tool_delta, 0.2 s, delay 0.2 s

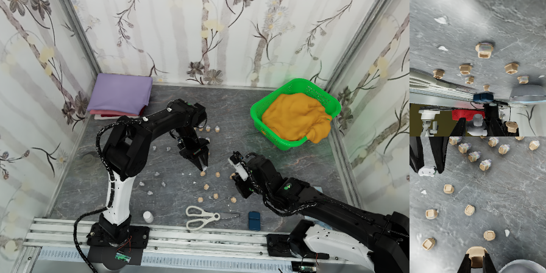R 129 784 356, -44 72 53, 74 -3 67, 13. L 7 788 403, 39 78 -48, 74 4 67, 19. Camera 877, 1 83 56, 100 -2 0

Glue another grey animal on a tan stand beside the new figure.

R543476505501531503494 L479515499498495496495
